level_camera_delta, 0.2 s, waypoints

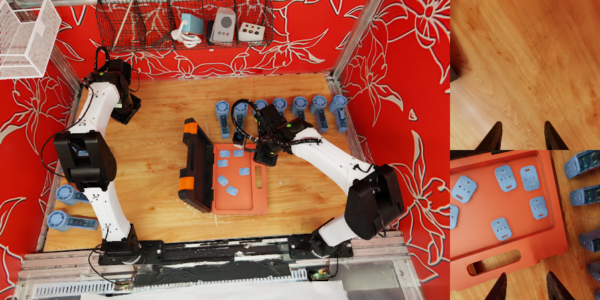R 113 778 392, -24 95 20, 26 -14 96, 40. L -352 764 540, -21 96 20, 48 -8 88, 44. Camera 888, 0 88 47, 100 0 0

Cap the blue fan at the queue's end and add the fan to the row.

R487516485491482492499 L464492465496488499501
